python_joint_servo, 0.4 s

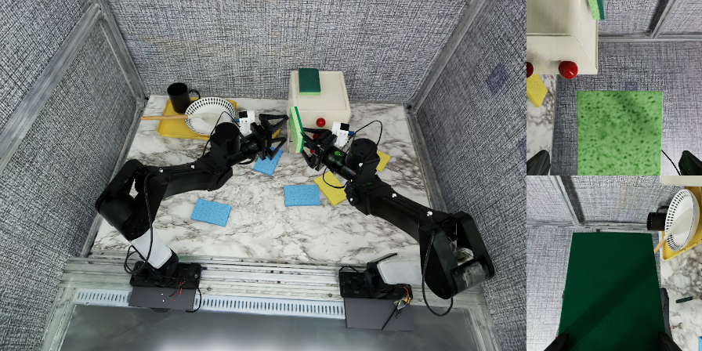R joints 24 74 35 39 -27 89, 332 -73 267, 63 78 -1, 1 -2 -100, 57. L joints -34 93 49 45 21 -90, 362 -20 263, 56 -83 0, -1 -1 100, 92. Camera -200 6 900, 54 3 -84, 5 -100 0
right.servo_j([0.414, 1.294, 0.604, 0.677, -0.480, 1.551])
right.gripper.move(0.057)
left.servo_j([-0.601, 1.626, 0.855, 0.780, 0.364, -1.564])
left.gripper.move(0.092)

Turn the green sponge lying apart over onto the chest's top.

right.servo_j([0.316, 1.289, 0.776, 0.383, -0.526, 1.326])
right.gripper.move(0.017)
left.servo_j([-0.545, 1.597, 0.800, 0.715, 0.545, -1.285])
left.gripper.move(0.093)
